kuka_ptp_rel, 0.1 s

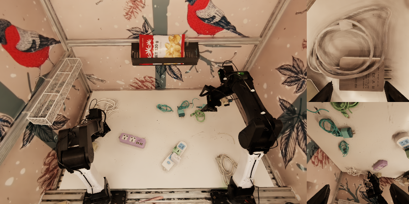R joints 3 114 121 -82 -29 100, 414 -200 240, 18 50 -85, -98 9 -15, 93. L joints 12 100 52 -20 -10 -26, 349 408 26, 30 26 -92, 64 -77 -1, 77. Camera -119 68 882, 64 0 -77, -1 -100 -1

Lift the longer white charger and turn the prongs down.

L: PTP_REL {A1 -0.01, A2 0.01, A3 0.10, A4 -0.21, A5 -0.09, A6 -0.21}
L: GRIP(76.6)
